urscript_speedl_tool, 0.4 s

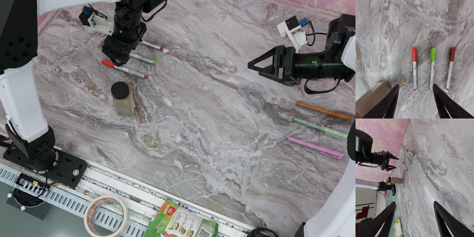R 196 585 417, -83 48 28, 55 79 27, 72. L -144 624 494, -24 97 9, 38 0 92, 63. Camera 703, 0 90 44, 100 0 0

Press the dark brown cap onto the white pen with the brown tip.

halt
